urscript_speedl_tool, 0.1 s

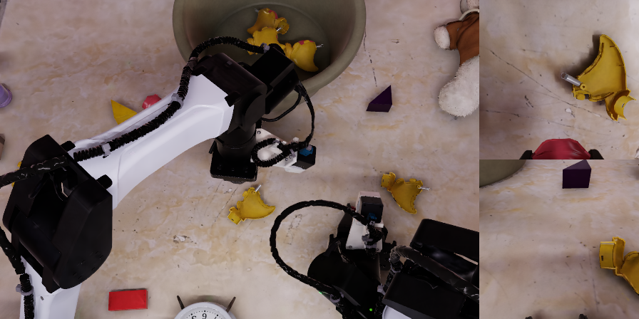R 167 836 252, 12 38 92, 99 -1 -13, 31. L -33 767 309, -1 100 -2, -13 -2 -99, 36. Camera 850, -4 92 39, 100 4 0

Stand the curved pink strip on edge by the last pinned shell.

speedl(in_tool([0.000, 0.000, 0.000, 0.00, 0.00, 0.00]), a=5) # right
rq_move(185) # right
speedl(in_tool([0.224, -0.019, 0.056, 0.05, 0.02, 0.02]), a=5) # left
rq_move(173) # left
